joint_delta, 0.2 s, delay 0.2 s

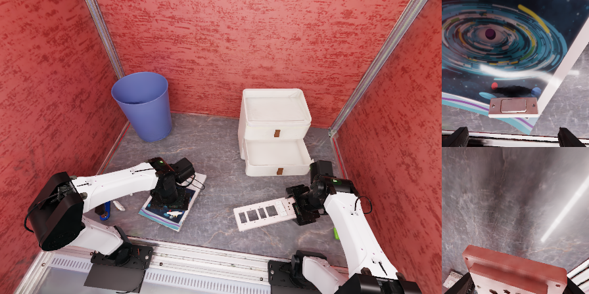R joints -2 63 48 -66 -13 69, 191 -274 127, 17 21 -96, -92 -31 -23, 70. L joints -40 83 52 -61 2 -43, 166 158 77, -4 0 -100, 5 -100 0, 79. Camera -114 -32 821, 62 4 -78, 10 -99 2

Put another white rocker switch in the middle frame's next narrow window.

R500500500500500500483 L500499504495499495501
